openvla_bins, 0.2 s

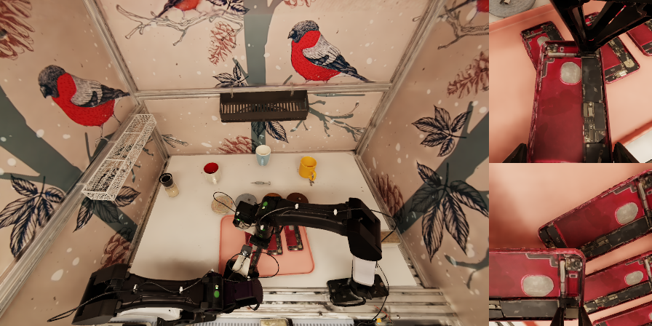R 65 301 767, -1 65 76, 42 -68 60, 11. L 7 375 718, 31 -2 95, 92 27 -30, 66. Camera 863, -4 -67 -74

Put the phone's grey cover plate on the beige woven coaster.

128 128 128 128 128 128 31 128 128 128 128 128 128 69
